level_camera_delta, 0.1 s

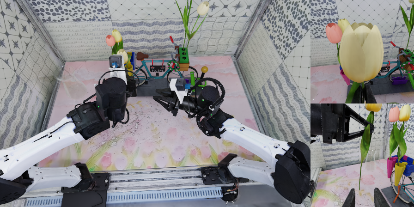R 5 549 365, -95 -4 30, 30 0 95, 22. L -111 473 413, 3 17 99, 100 2 -4, 2. Camera 858, -1 86 51, 100 1 0

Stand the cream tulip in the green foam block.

R500500500500500500500 L531501484502515497498
